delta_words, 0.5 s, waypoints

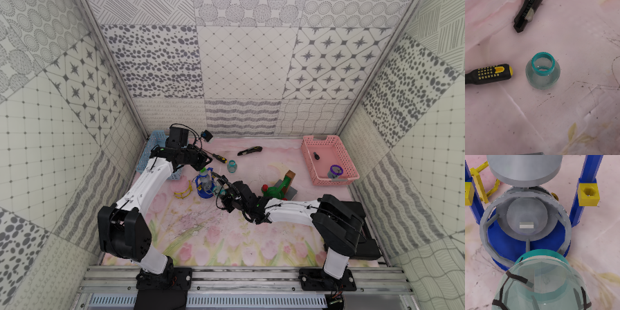R -31 784 418, -56 58 59, 71 -4 71, 34. L -101 655 517, 52 69 51, 70 0 -71, 33. Camera 886, 1 77 63, 100 -1 0

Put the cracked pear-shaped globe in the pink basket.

R right 52 up 71 away 48 cw 10 tipright 3 close 5 L right 38 down 34 away 38 tipnear 8 ccw 1 tipleft 6 open 11
